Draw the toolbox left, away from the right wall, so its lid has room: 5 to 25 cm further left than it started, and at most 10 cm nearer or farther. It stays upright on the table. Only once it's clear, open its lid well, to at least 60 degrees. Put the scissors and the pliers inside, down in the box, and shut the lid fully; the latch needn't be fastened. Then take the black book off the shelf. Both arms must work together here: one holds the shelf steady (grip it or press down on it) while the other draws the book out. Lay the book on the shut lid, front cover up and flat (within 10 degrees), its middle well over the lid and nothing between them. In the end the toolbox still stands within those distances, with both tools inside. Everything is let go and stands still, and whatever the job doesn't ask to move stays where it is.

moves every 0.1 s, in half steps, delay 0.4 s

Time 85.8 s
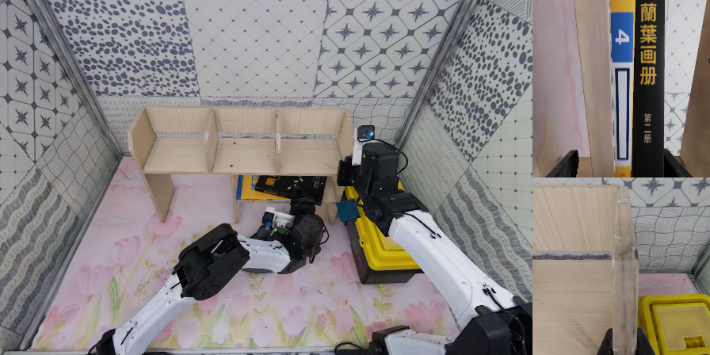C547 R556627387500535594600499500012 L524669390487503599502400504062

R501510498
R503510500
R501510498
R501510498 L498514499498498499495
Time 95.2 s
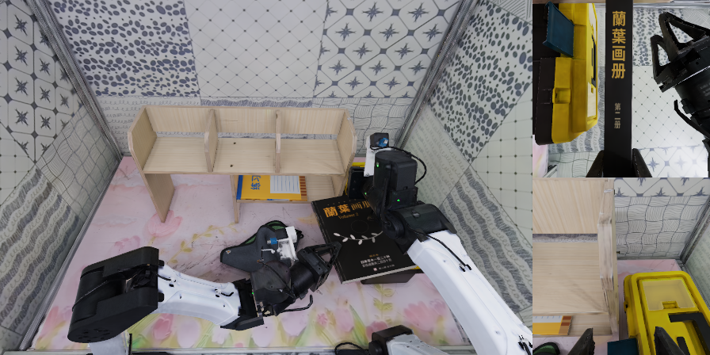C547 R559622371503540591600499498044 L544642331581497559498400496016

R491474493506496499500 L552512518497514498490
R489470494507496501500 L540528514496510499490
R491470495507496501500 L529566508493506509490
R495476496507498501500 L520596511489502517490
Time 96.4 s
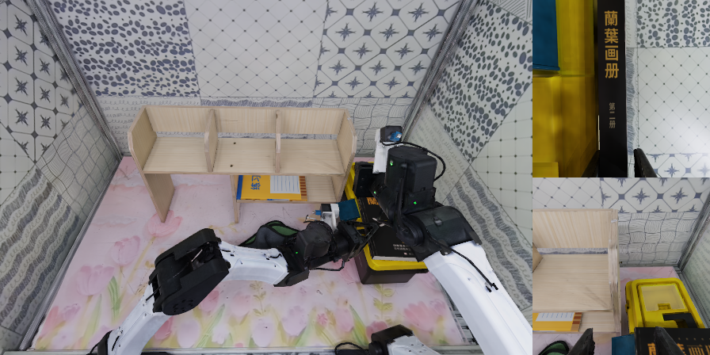C547 R559613366501537593600500499044 L570649348591498541499400498035

L408630465480498538500
L396608460481498536500
L390540461488498524500
L385522462490498523500
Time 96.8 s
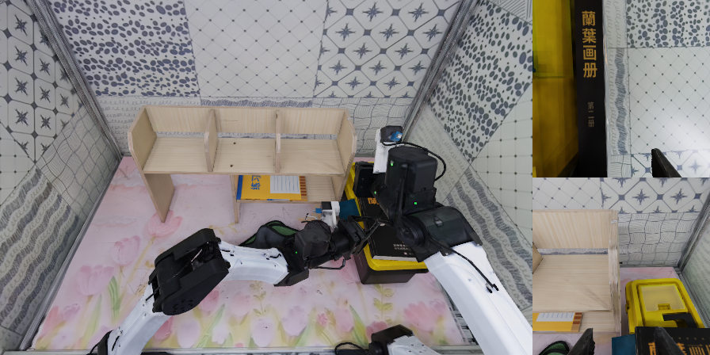C547 R559612366501536593600500499044 L569648347591496541496400497049

L419522476491496518500
L453528491493496515500
L480548499492496517500
R500504500 L484566500489496520500
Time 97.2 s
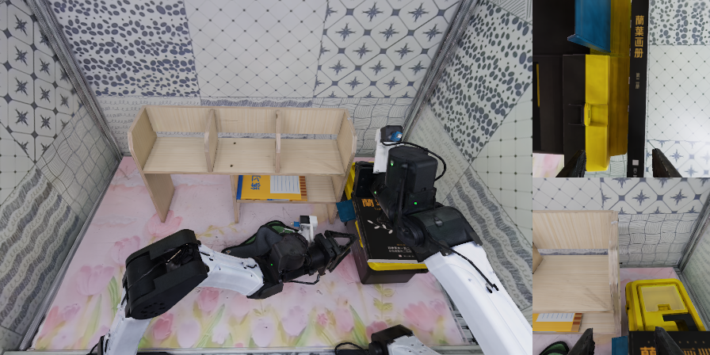C547 R559612366501536593600500499044 L553656340591507540507400502050

R500504500 L484566500489496520500
L484566500489496520500
L488558503491496518500
L492542504494496513500
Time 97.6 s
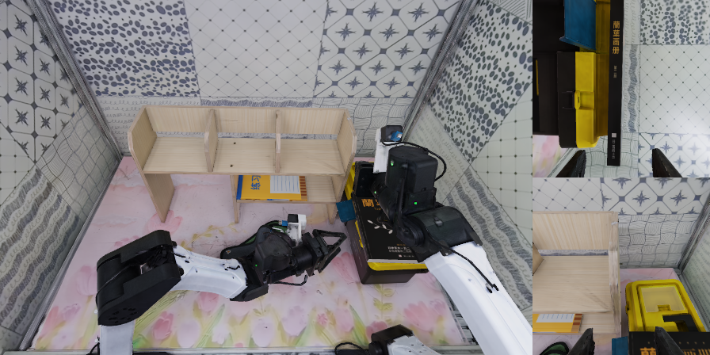C547 R559612366501536593600500499044 L547651338591505540505400501050

L495526503497498508500
L496516505
L498510503
L500506503
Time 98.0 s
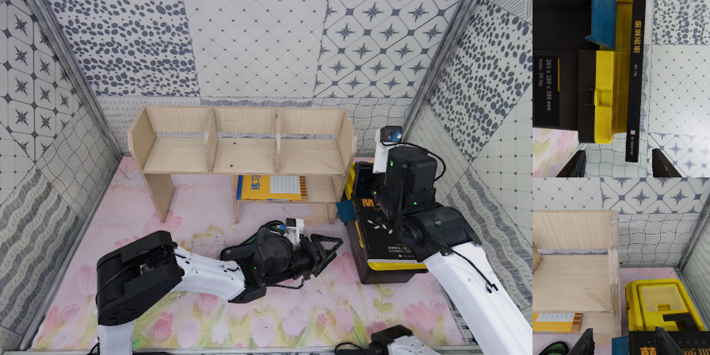C547 R559612366501536593600499499044 L546656337591512540511401504050

L503504500
L501504498
L501504498
hold
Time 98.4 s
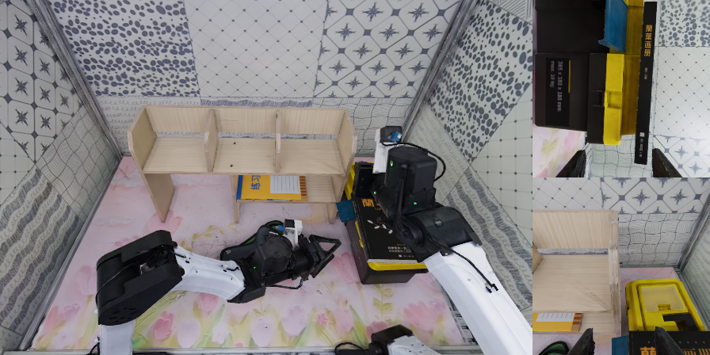C547 R559612366501536593600499499044 L545658338590515540514401505050

hold
hold
hold
hold
hold
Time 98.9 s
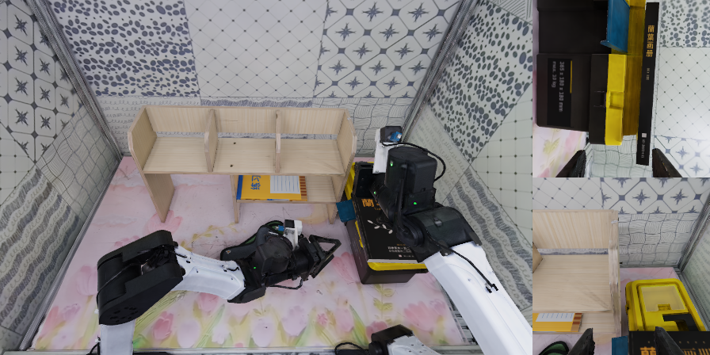C547 R559612366501536593600499499044 L545659338590515541514401506050

hold
hold
hold
hold
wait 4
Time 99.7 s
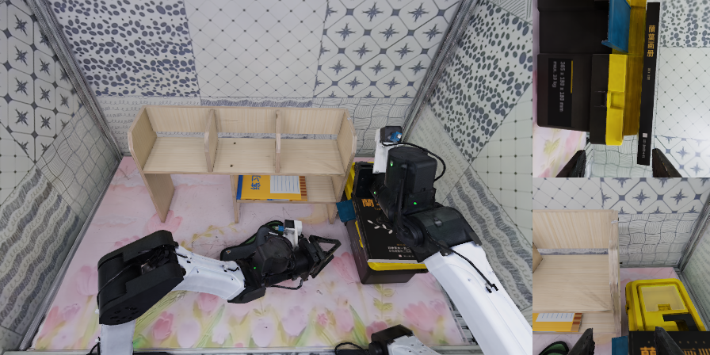C547 R559612366501536593600499499044 L545659338590515541514401505050

hold
hold
